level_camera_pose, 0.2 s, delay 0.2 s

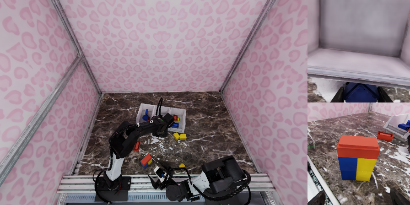R -2 830 174, -69 28 67, 68 -9 73, 89. L 32 870 423, 1 97 26, 100 0 -5, 44. Camera 889, -1 77 64, 100 1 0
R499708293431528567568491573089 L508718356501597526600500495044

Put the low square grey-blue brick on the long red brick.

R498702294431522569570500571091 L508718355501597526600500495000
